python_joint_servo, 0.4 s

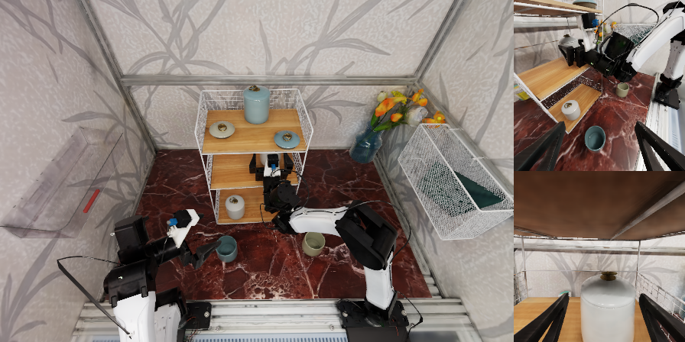R joints 49 115 68 72 44 -19, 426 15 313, 95 4 30, 4 -100 2, 94. L joints 17 30 44 -56 66 41, 163 195 284, 56 -78 -28, -82 -58 -1, 94. Camera -118 66 880, 63 -1 -77, -1 -100 1
right.servo_j([0.861, 2.010, 1.182, 1.256, 0.774, -0.325])
right.gripper.move(0.094)
left.servo_j([0.304, 0.525, 0.763, -0.975, 1.158, 0.709])
left.gripper.move(0.094)

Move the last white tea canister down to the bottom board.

right.servo_j([0.856, 2.010, 1.183, 1.256, 0.774, -0.314])
right.gripper.move(0.095)
left.gripper.move(0.095)
